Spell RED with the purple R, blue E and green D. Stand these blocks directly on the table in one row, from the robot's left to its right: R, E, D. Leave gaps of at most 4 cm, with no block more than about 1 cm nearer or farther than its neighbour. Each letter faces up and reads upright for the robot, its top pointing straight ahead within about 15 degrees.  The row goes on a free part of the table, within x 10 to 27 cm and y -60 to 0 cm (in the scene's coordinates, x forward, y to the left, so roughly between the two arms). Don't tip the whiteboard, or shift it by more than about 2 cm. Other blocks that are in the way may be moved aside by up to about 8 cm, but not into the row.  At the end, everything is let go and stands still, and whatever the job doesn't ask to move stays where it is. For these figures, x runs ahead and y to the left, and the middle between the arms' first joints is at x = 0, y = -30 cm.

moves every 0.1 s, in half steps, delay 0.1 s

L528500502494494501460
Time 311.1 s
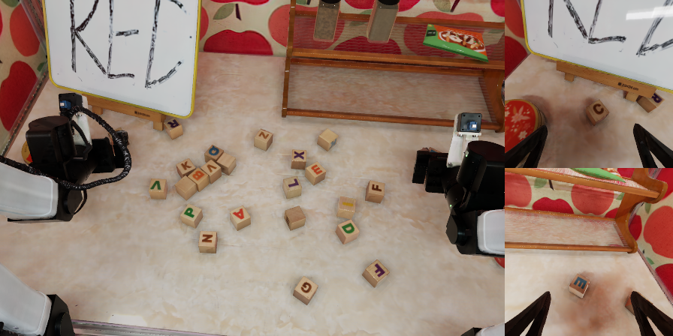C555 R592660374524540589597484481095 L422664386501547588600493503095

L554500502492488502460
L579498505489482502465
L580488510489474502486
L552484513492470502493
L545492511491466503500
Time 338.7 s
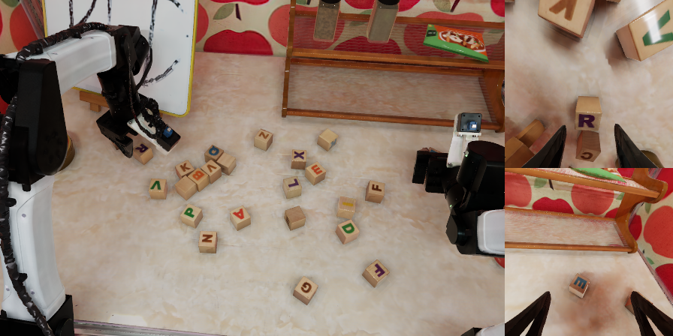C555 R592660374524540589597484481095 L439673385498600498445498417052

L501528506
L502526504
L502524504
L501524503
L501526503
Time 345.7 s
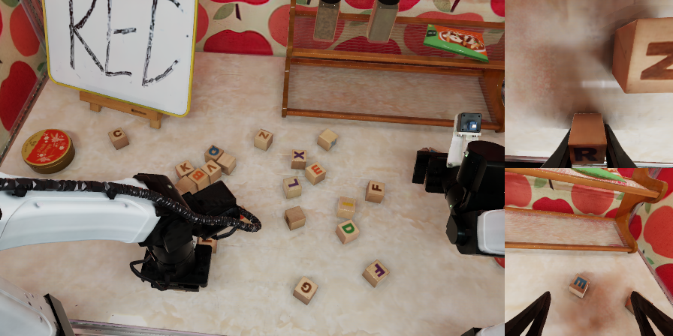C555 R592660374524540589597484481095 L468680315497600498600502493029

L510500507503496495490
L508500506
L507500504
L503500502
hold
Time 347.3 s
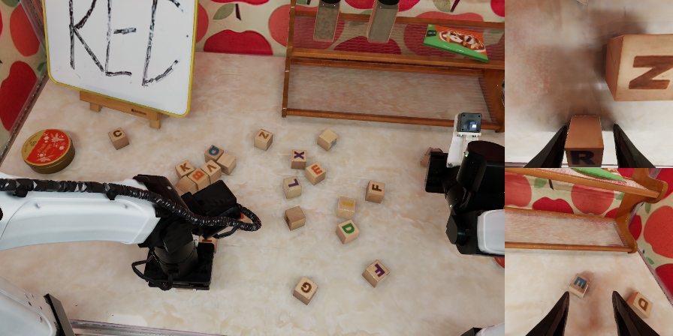C555 R592660374524540589597484481051 L470680316500600499600500495050

L498442499
L498416506
L496402509
L488420504
R501502503493504507500 L460436509497502505500
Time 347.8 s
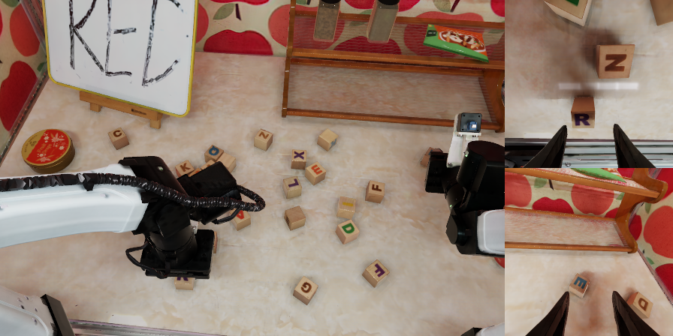C555 R592660374524540589597484481051 L471667317502600501600498495050

R500506507484508513500 L439446519496502507500
R501506510479510517500 L429444530497502505500
R502502511477514520500 L428456536499506502500
R501508506473516523500 L426472539500510500500
R499516502473516523500 L425486536499512502500
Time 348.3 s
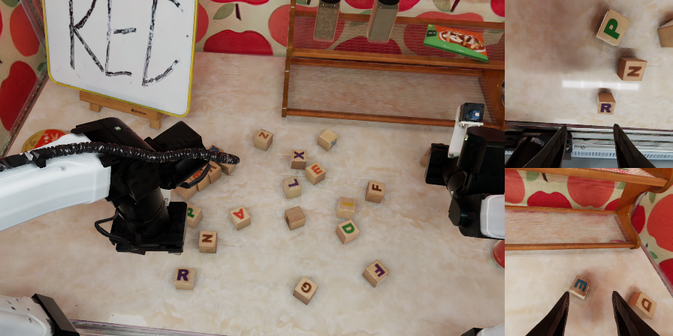C555 R593660377524550583597490477051 L458658324500600499600500500050

R497520498469518525500 L427492537500514500500
R497524498463520526500 L427496540500514500500
R498524496468518522500 L444496533503514499500
R497532493464520521500 L448496530503514499500
R496542488458524523500 L449498533503514499500
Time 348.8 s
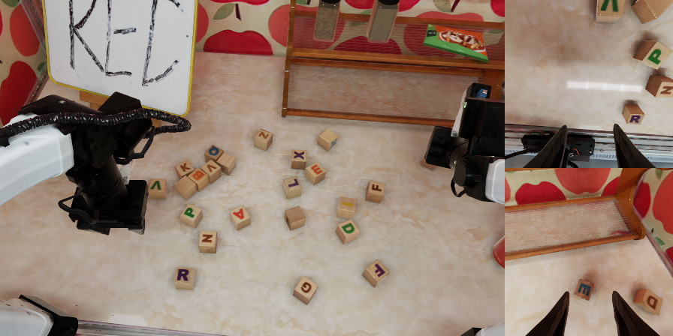C555 R593660379524564573595500469051 L445658330500600498600500499050

R497536491464520517500 L459498528503512499500
R498530492466522518500 L460496531503510499500
R498530484464522517500 L464496531503512499500
R499526487468520515500 L469496532503510499500
R499524487467522514500 L472494532503508499500
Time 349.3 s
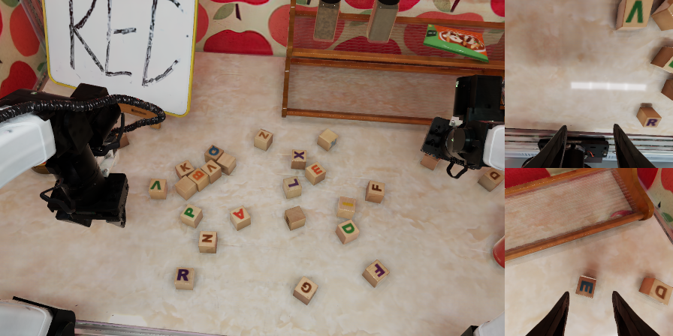C555 R593663382523578558591504458051 L435658334500600497600500498050

R498526484467522514500 L477494530504508501500
R499524487468520512500 L475494529506506499500
R497522483473516508500 L480494525506506499500
R496522481473516508500 L483494525506506499500
R497520483474516507500 L485494526506506499500
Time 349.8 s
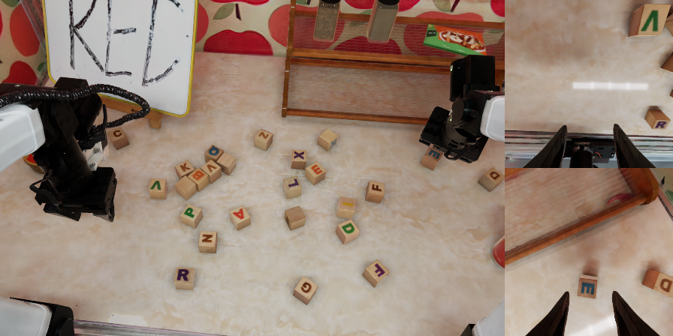C555 R593665382522587545586504449051 L431658336500600496600500496050

R498518489474518507500 L484496528506504499500
R499518487474518507500 L482496527506504499500
R498516484477516506500 L488496525507504500500
R499514480481510504500 L492494523507504500500
R497514479484506502500 L497494522507504500500
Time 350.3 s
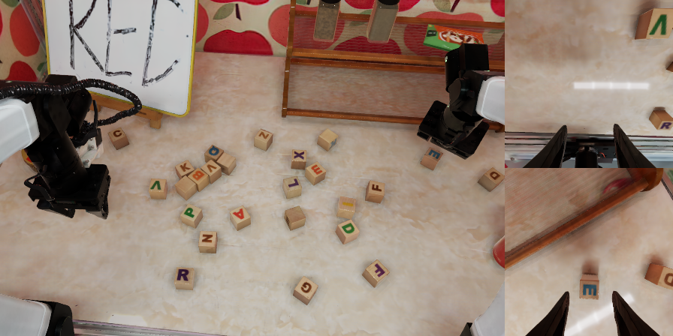C555 R593666383522591535581503442051 L429658338500600496600500496050

R498512482488504499500 L497494522507502500500
R499510487491504499500 L495496521507502500500
R499508490491504499500 L497496519507502500500
R500506493493502500500 L498496518507502500500
R501504496 L498496513
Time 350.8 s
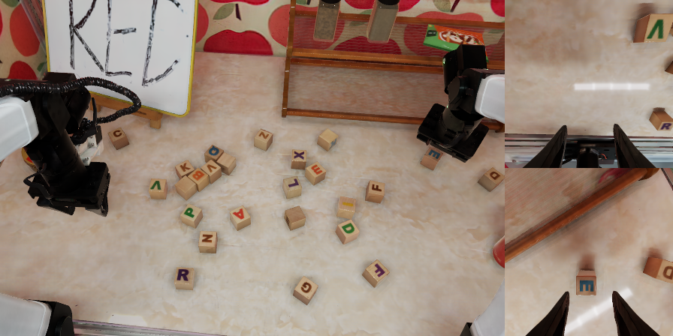C555 R593668382522593530580501440051 L429658339500600498600499494050

R501502496 L497498508
L498500503
hold
hold
hold
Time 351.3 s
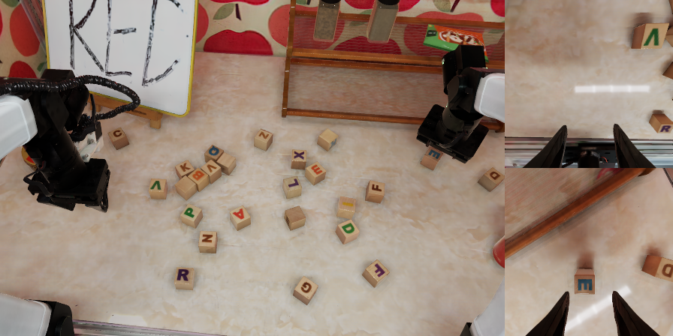C555 R593668381522593529580500440051 L429657341500600499600499494050

R495518504
R492534504
R491536506
R495540504
R501538503
R505536503
R504532501
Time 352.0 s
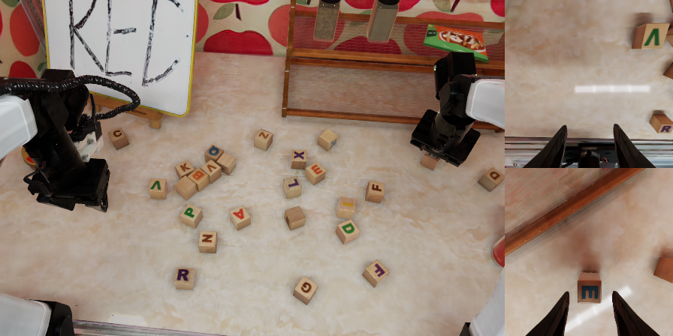C555 R592673382522593529580500440051 L429657341500600499600500494050

R504530501
R506528502
R506528502
R507530500
R507526497
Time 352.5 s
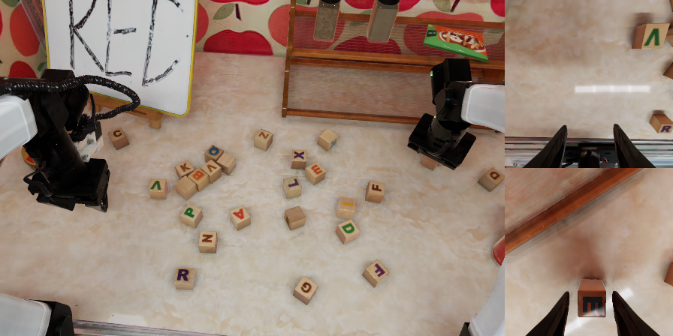C555 R592677383522593530580500440051 L429657341500600499600500494050

R506520494
R504516493
R504514493
R504512493
R504512493
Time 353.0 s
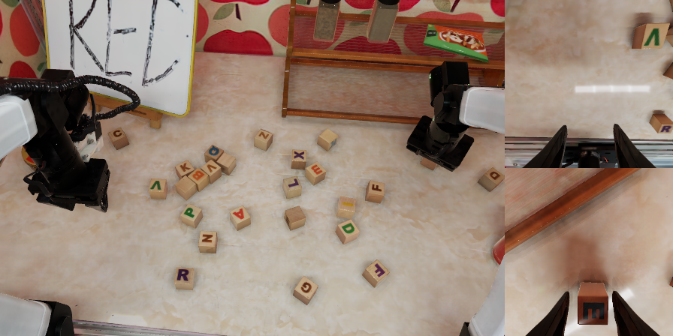C555 R592678384522593530580500440051 L429657341500600499600500494050

R503510495
R501506498
hold
hold
hold
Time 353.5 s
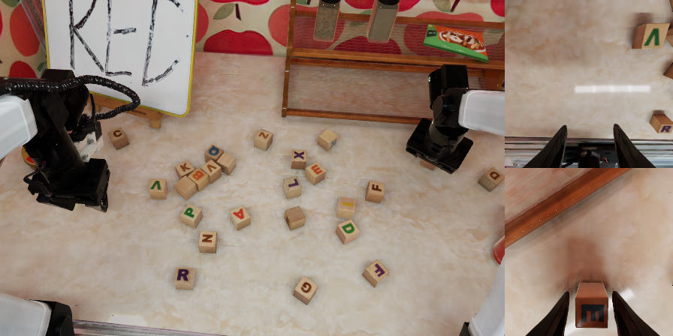C555 R592679383522593530580500440051 L429657341500600499600500494050

hold
R501502498498500499462
R501500498498500499462
R501500498498500499479
R501500498498500499484
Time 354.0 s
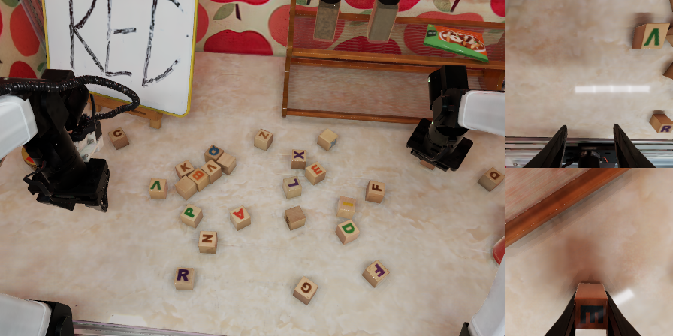C555 R592680383522593530580500440029 L429657341500600499600500494050

R501500498498500499484
R501500498498500499484
R501472498
R501444498
R482426488500486500490
R461408483504472501490
R438416470507460500490
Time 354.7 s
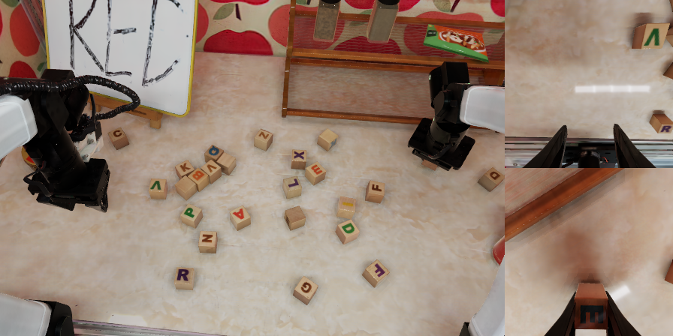C555 R592675381522594527582497443030 L429657341500600499600500494050

R417434461508454503490
R422464462502458504490
R420480461502458504490
R421482464504458505490
R427476468507462504490
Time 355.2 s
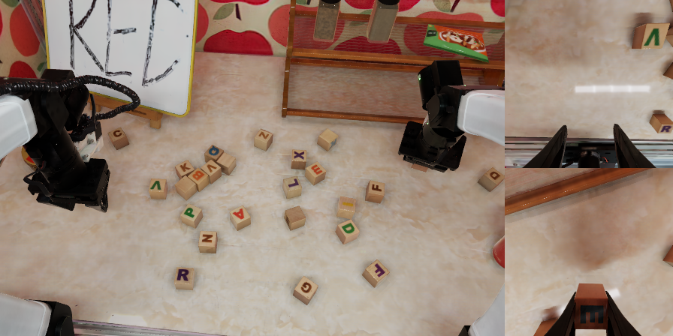C555 R579671372515594530594496465030 L429657341500600499600500494050

R422468476510460507490
R419468477513458506490
R428472478512462508490
R421474474512460508490
R419472474512458508490
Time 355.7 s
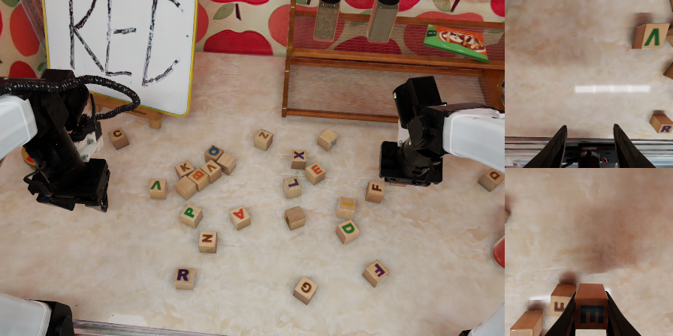C555 R567670365507594532599496488030 L429657341500600499600500494050

R424474478510462507490
R420474475509460508490
R418474471509458508490
R428478471509464508490
R420476468509460508490
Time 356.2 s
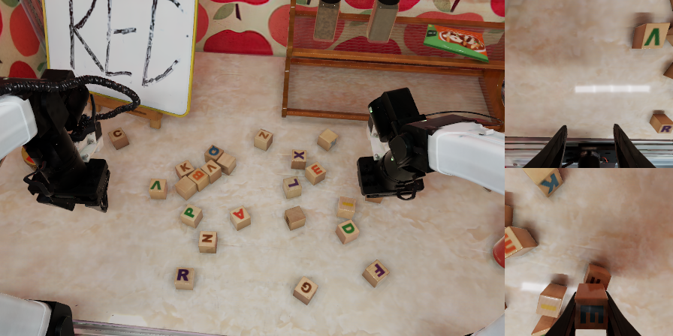C555 R553670357499595532599497513030 L429657340500600499600500494050

R419476467511460509490
R425476471508464510490
R422476469508462510490
R419476467508460510490
R426478467508462510490
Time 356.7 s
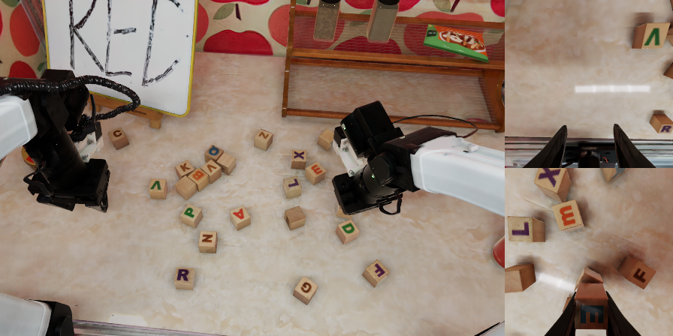C555 R541670351492595532594497535029 L429657340500600499600500494050

R422478462508460510490
R419476463507460512490
R426476467507464512490
R421476464505462511490
R417476461505460511490
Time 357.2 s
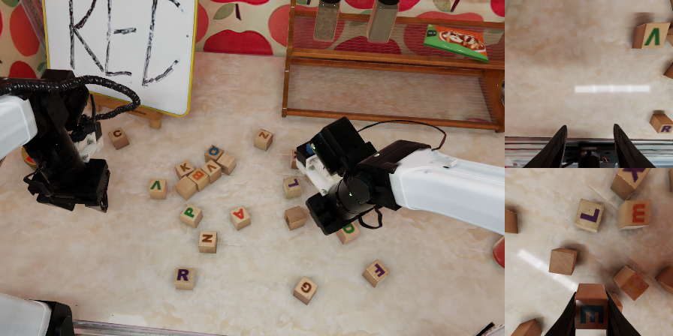C555 R529670343484595528583497555029 L429657340500600499600500494050

R424476466505464511490
R418476464504460512490
R414476466504460512490
R418476471504462512490
R411476467504460512490
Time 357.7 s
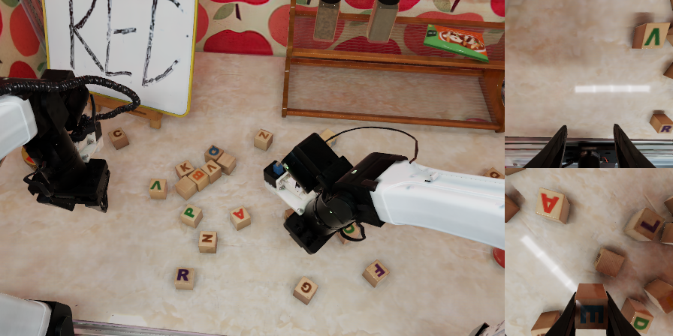C555 R516670334478595524567497574029 L429657340500600499600500494050

R408476465502458511490
R415476469501462513490
R411476464501460513490
R413478461499460512490
R419478463499464512490
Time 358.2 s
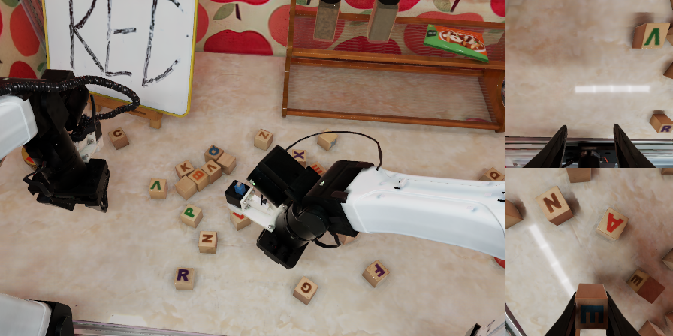C555 R504670328473594518549497587029 L429657340500600499600500494050

R414478456499460512490
R414480452498458511490
R426478460498464511490
R429486459496464509490
R431492459497464508490
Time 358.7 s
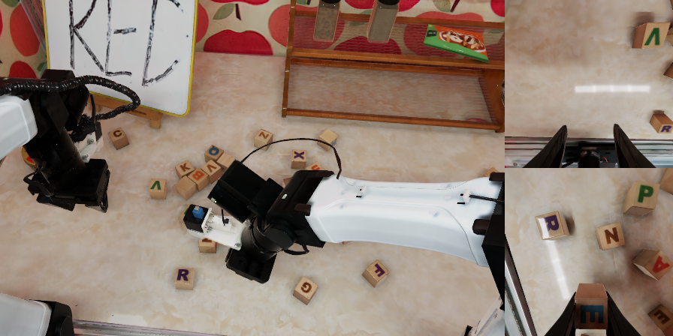C555 R491670321468594512528498596029 L429657340500600499600500494050

R443492467497470508490
R450504467497470508490
R460508473496472509490
R462506482498476511490
R463508483497480512490
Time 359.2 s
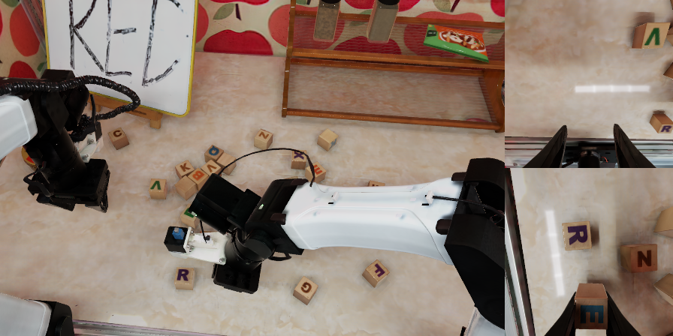C555 R486675317469595506513498599029 L429657340500600499600500494050

R466504487498486513490
R469504489498490513490
R475506488497492512490
R480508484496492509490
R482510483496492509490
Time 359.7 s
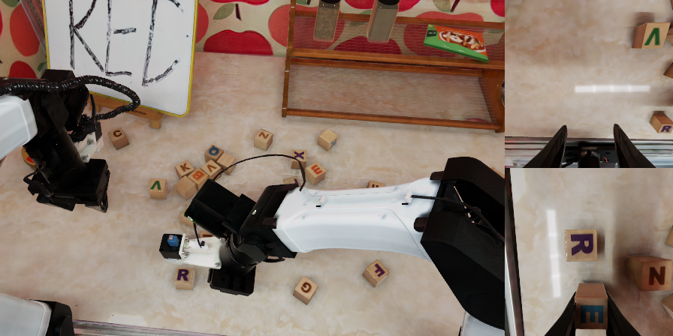C555 R484678317467594505510498600029 L429657340500600499600500494050

R484512484494494508490
R485512483494494508490
R484508484494494508490
R488508482496494507490
R492508483495494504490
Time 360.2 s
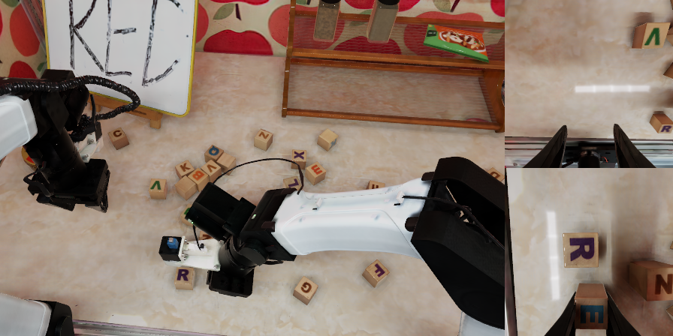C555 R483679318465593506509497600029 L429657340500600499600500494050

R493508481493494503490
R496508481493494503490
R496506481493496503490
R498506482494496501490
R500506483496496499490
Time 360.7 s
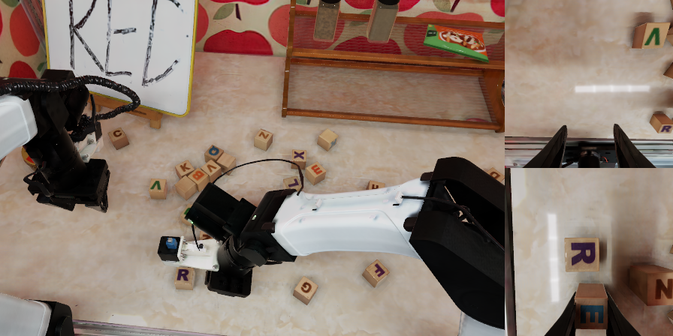C555 R481679317463593505508498600029 L429657340500600499600500494050

R503506485494498498490
R505506489
R506506492
R507506493
R508506496
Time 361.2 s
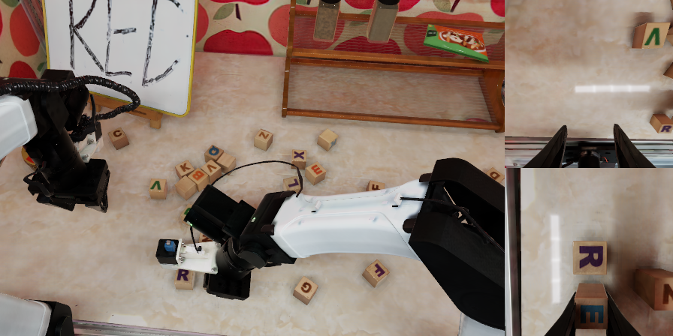C555 R481679316462592503507499600029 L429657340500600499600500494050

R507506497
R507506497
R507506497
R507506497
R507504497
R506504499
R506504499
R506504499
R506504499
R504504498
R504504498
R506504499
R506504499
R504504498
R504504498
R504504498501500498522
R504504498501500498522
R502500501501500498517
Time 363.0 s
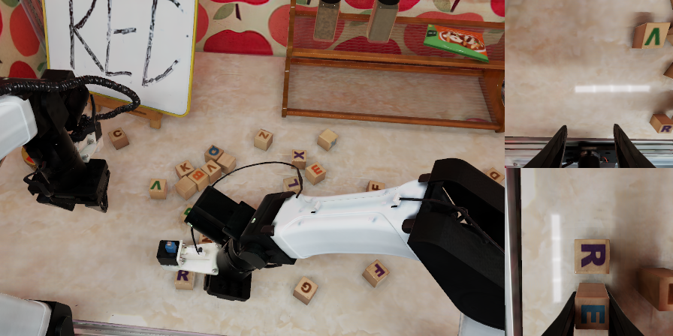C555 R481680315463593502507500600041 L429657340500600499600500494050

R498496503
R498498503
R498496503
R498470503
R498444503
R511418509498510496500
R518392519495524497500
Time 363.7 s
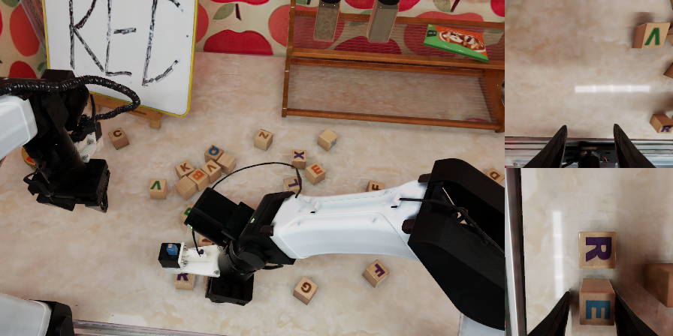C555 R485680313469595499507504600050 L429657340500600499600500494050

R531388540496536499500
R537390556501544506500
R524406562507538512500
R529422565507538512500
R534436564508538510500
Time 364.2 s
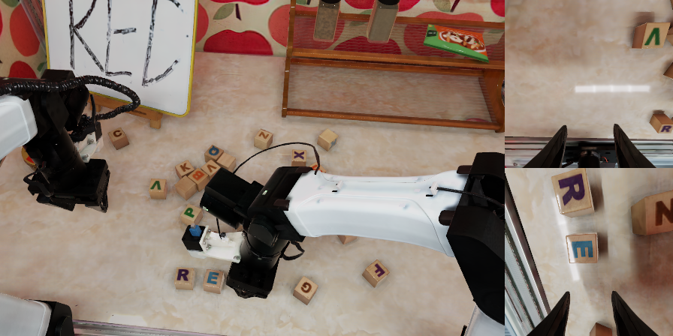C555 R497673314482598494529511595050 L429658340500600499600500494050

R524440562511534512500
R532442563512536511500
R537444563513538509500
R528446562515532510500
R536448568514536507500
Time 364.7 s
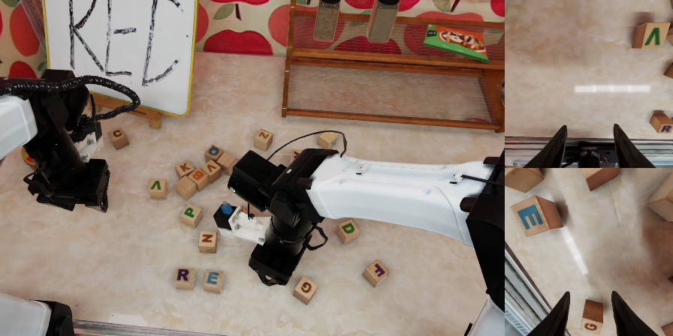C555 R510672320488599492550513586050 L429658340500600499600500494050

R541452568516538506500
R531452564517532507500
R540452566518534505500
R545454569519536503500
R533454566522530507500
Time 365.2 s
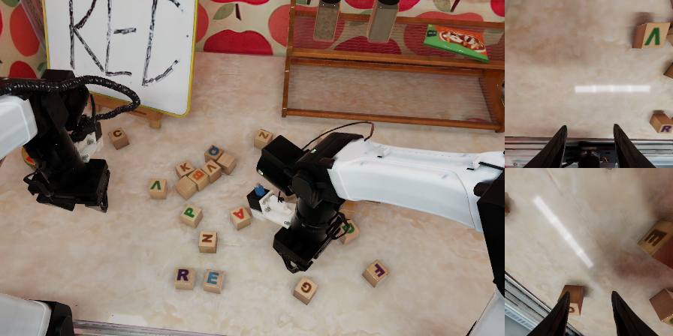C555 R521673324494599490567512573050 L429658340500600499600500494050

R537456566521532505500
R537456566522532503500
R526456561523526506500
R530456563524526504500
R526458561525524505500
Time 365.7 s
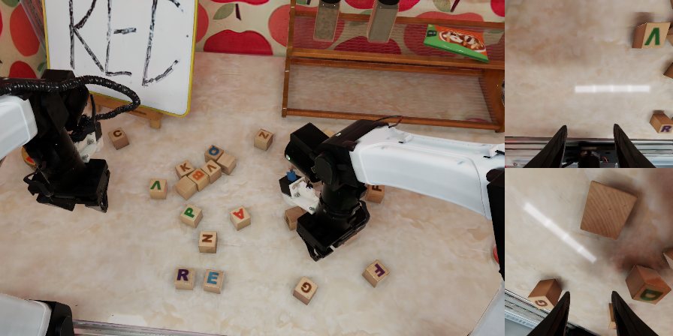C555 R531673328499599489580507560050 L429658340500600499600500494050

R520456559525520505500
R520458559525518505500
R516458559525516505500
R514458558527516506500
R510458557527514506500
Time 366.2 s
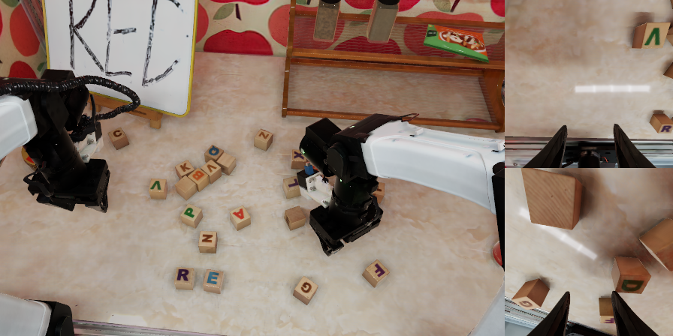C555 R537673331502599488586504551050 L429658340500600499600500494050

R508458556527512506500
R508458556527512506500
R508460556527512506500
R510460557527512506500
R504460555527510506500
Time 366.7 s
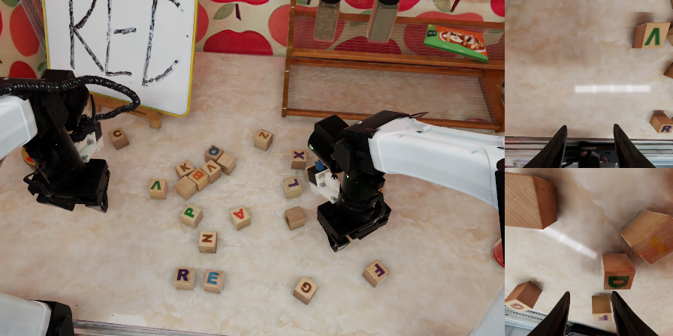C555 R540673332504599489589502545050 L429658340500600499600500494050

R500460553526508508500
R495460550526504508500
R493460550528504509500
R493460550528504509500
R493460550528504509500
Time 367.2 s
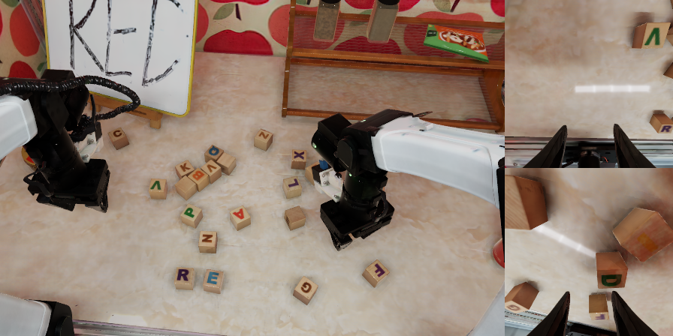C555 R541672332504599489590501544050 L429658340500600499600500494050

R491462549525502510500
R489472541520500509500
R490484529513500506500
R493494514508498503500
R496498507
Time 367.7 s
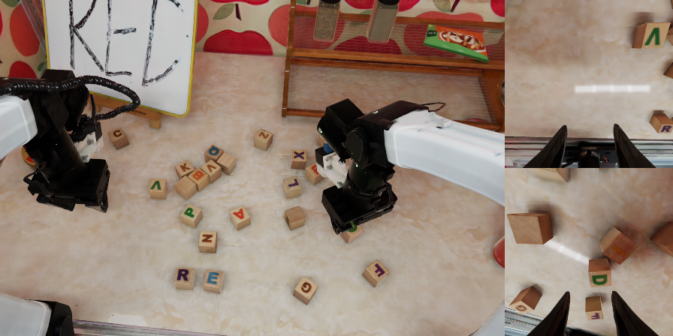C555 R540668338500600499591500542050 L429658340500600499600500494050

hold
hold
hold
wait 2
R512516501497490501500
R523528501497484501500
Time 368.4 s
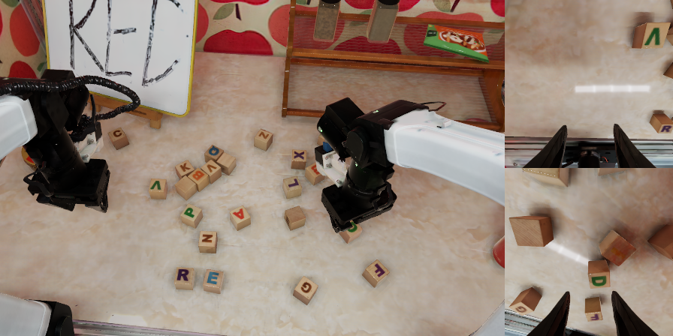C555 R540668339500600500590500543050 L429658340500600499600500494050

R526530501497484501500
R522542493496486499500
R511544488496488499500
R505546489496490499500
R505542489494494498500
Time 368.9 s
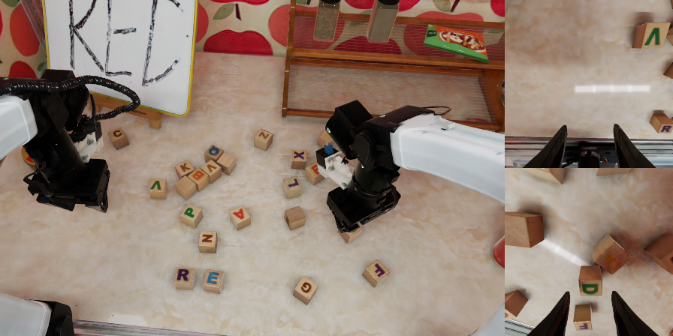C555 R543672340499600502586499551050 L429658340500600499600500494050

R505540489494496498500
R507544486492498497500
R509546482491500496500
R509548482491500496500
R508542484491500496500
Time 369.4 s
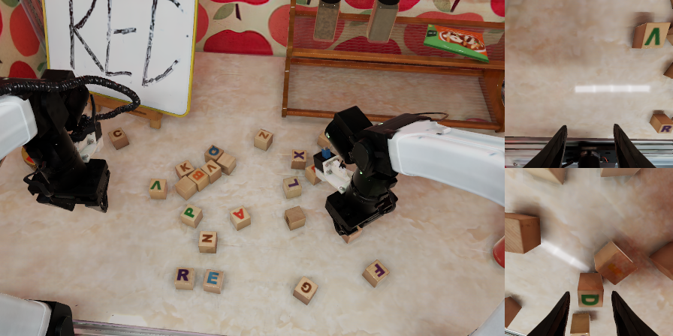C555 R543675341499600504585499552050 L429658340500600499600500494050

R508536484491500496500
R509530482491500496500
R509528480491500496500
R509528480489500495500
R510528478489500495500
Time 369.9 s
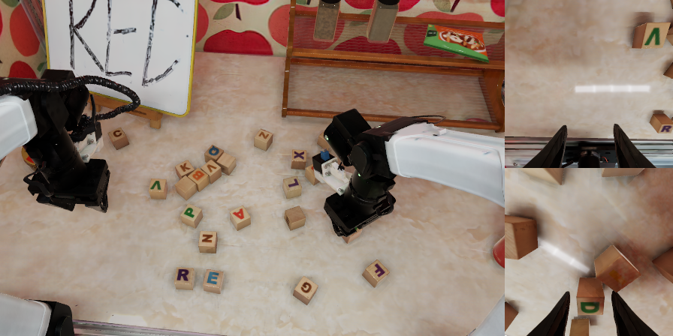C555 R542676341499600504585499553050 L429658340500600499600500494050

R509524482491500496500
R506514487494500498500
R502504497
hold
hold
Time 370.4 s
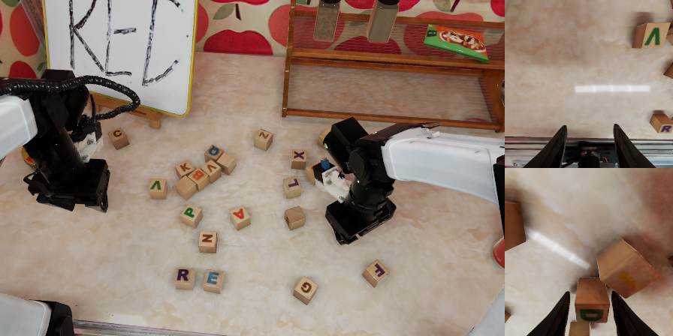C555 R544679339501600500585500553050 L429658340500600499600500494050

R500500500500502500462
R500500500500502500462
R500500500500502500480
R500500500500502500484
R500500500500502500484
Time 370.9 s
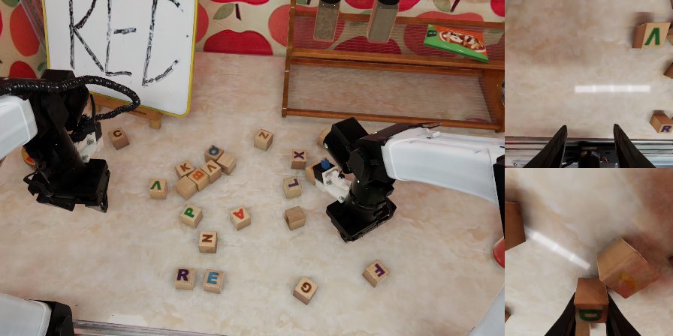C555 R544679339501600500585500553029 L429658340500600499600500494050

R500500500500500500484
R500474500
R500446500
R488418497502492501490
R476396496503484502490
R452410478503470502490
R433436460500460500490
R440464453498462499490
